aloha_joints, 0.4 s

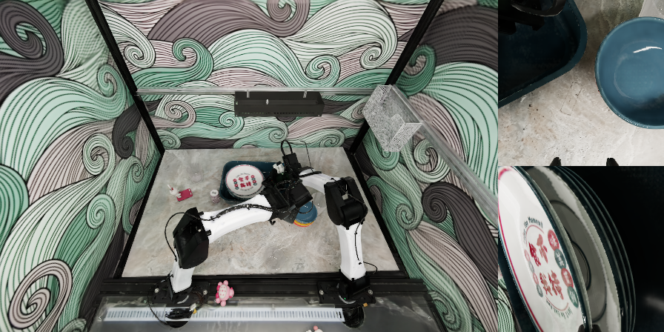R joints 19 128 90 -16 -40 49, 459 -22 61, 20 75 -62, -18 -60 -78, 4. L joints -62 111 99 -54 -18 -28, 258 -85 165, 45 -21 -87, -50 -87 -5, 31. Camera -125 53 884, 65 0 -76, 0 -100 0
[-1.084, 1.940, 1.736, -0.937, -0.320, -0.492, 0.33, 0.338, 2.237, 1.562, -0.283, -0.702, 0.861, 0.04]

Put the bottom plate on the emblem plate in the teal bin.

[-1.084, 1.940, 1.736, -0.937, -0.320, -0.492, 0.34, 0.334, 2.241, 1.534, -0.265, -0.704, 0.863, 0.00]
